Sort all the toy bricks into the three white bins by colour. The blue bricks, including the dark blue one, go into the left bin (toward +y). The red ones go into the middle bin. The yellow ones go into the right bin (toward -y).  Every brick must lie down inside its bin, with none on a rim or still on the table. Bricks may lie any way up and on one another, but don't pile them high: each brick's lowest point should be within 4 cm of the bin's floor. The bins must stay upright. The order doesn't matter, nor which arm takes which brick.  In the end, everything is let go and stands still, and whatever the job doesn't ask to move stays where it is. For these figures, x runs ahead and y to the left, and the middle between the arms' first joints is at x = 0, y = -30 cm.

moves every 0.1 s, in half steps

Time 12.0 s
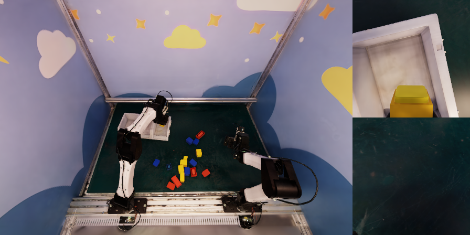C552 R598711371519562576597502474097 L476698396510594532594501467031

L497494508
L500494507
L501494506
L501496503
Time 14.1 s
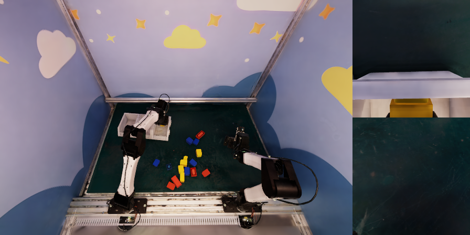C552 R598711371519562576597502474097 L475714408504592539599501488031

L500528504
L499530502
L500524500
L498516499
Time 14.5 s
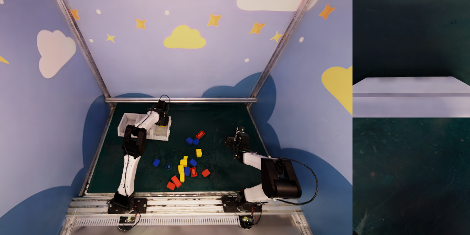C552 R598711371519562576597502474097 L475717409504592539599500489031

L498510499
L498508499
L499508497
L499508497
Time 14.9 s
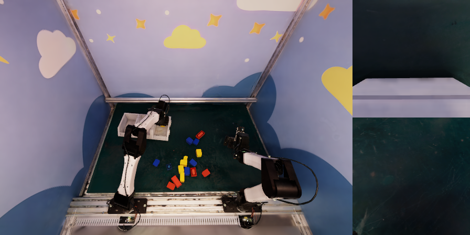C552 R598711371519562576597502474097 L475717409504592539599500489031

L499508497
L498508496
L500506496
L500504496
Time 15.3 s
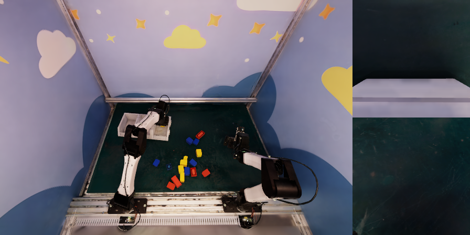C552 R598711371519562576597502474097 L474718409503592539600500490031

L500504496
L500502496
hold
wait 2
L501498498500500500514
